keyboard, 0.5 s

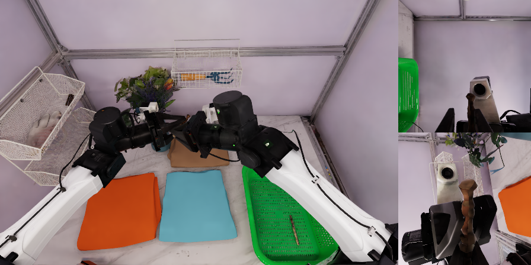R -72 405 357, -84 35 41, 31 94 -16, 7. L -62 412 399, 92 1 39, 1 -100 2, 21. Camera 807, -2 75 66, 100 3 0

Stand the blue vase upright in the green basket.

R> d24 f19 s9 k1 q1 l5 x7 L> a58 f13 w10 i5 j7 z6
